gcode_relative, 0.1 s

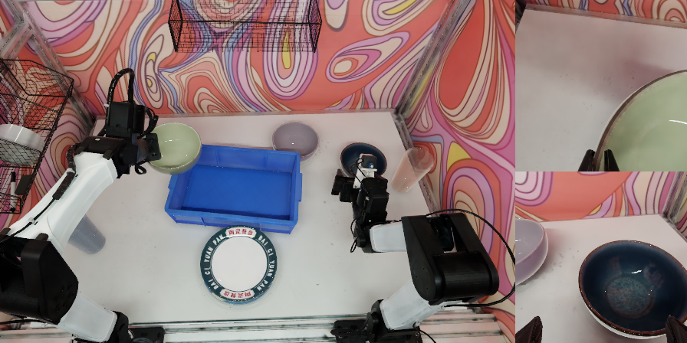R 406 -315 98, 94 -13 -33, -13 -99 0, 90. L 439 266 205, 65 14 -75, 18 -98 -3, 9. Camera -80 -19 848, 56 -2 -83, -3 -100 0

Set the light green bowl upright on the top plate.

T1 G91 G1 X1.8 Y0.6 Z1.9 A-0.1 B0.8 C0.1 S85.4
T2 G91 G1 X-11.8 Y-8.3 Z1.4 A0.1 B0.5 C-2.7 S0.0
